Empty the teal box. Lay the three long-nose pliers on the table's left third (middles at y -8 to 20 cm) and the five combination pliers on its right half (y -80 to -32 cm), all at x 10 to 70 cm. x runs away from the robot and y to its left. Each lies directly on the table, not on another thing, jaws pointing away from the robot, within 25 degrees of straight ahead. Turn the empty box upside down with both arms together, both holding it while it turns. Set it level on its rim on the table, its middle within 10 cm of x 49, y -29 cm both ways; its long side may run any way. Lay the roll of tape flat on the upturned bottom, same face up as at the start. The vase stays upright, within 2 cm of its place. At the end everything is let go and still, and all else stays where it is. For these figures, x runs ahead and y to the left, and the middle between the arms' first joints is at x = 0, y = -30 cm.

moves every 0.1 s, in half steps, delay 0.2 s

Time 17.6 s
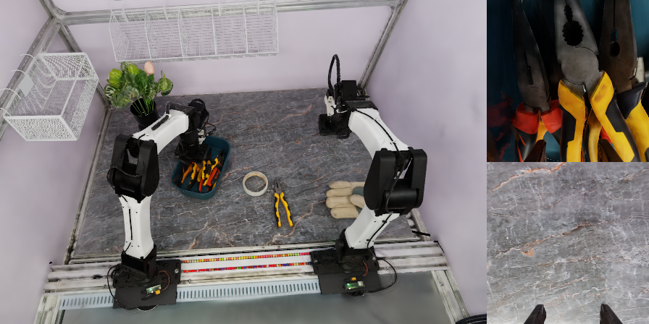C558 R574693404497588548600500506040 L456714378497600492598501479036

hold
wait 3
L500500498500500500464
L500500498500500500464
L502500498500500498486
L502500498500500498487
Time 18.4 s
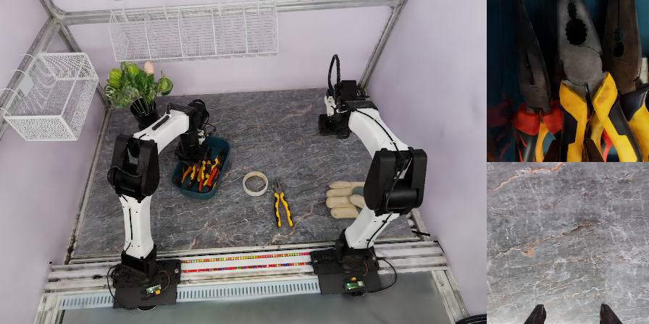C558 R574693404497588548600500506040 L456715378496600492598502479015

L502500498500500498487
L502500498500500498487
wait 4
L502478500504500496490
L502460504510498495490
L504436506529498485490
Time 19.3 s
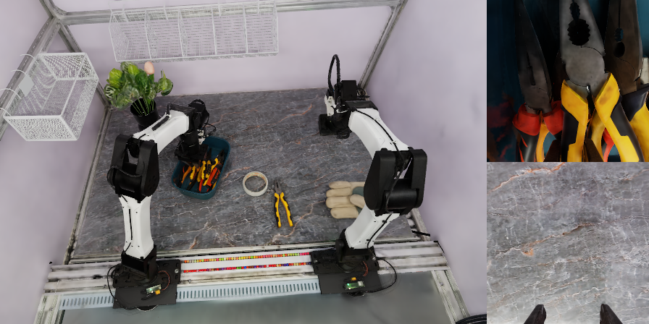C558 R574693404497588548600500506040 L456715378496600492598503479014

L505412510545498476490
L522380507562496465490
L541354520576494458490
L587370521570494464490
L626396511555494473490
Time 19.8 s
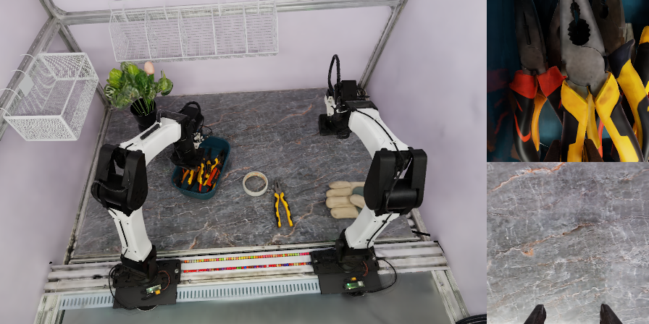C558 R574693404497588548600500506040 L456709372504600504598497480014

L657430494537496480490
L655450480525492485490
L627452485521484489490
L610452496520480491490
L587450515520480491490
